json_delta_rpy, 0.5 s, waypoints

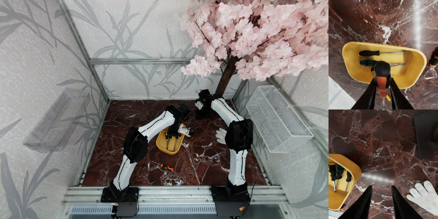R 445 -190 122, 15 13 -98, 20 -98 -10, 39. L 327 -8 129, 11 -5 -99, -94 30 -12, 28. Camera -115 59 900, 64 0 -77, 0 -100 0

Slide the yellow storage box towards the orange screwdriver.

{"right": {"rotation": {"roll": -0.1, "pitch": -0.1, "yaw": -0.1}}, "left": {"position": {"x": 23.4, "y": 10.6, "z": -0.4}, "rotation": {"roll": -3.2, "pitch": 4.4, "yaw": 28.4}, "grip": 0.00}}
